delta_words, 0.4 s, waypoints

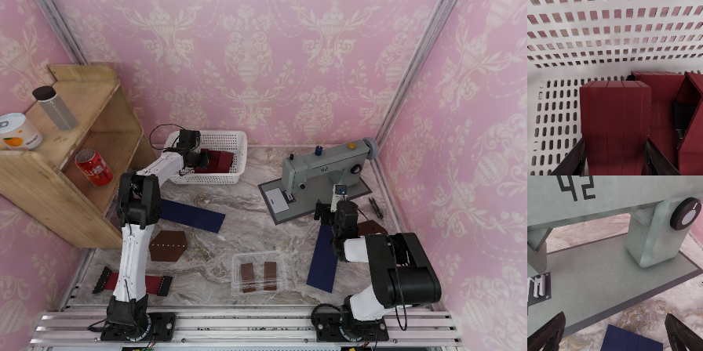R 247 774 503, 4 42 90, 100 0 -5, 95. L -278 810 753, 5 77 64, 100 -1 -7, 53. Camera 867, 0 77 63, 100 0 0

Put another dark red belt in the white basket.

R right 0 L right 1 up 10 away 3 tipaway 2 close 5
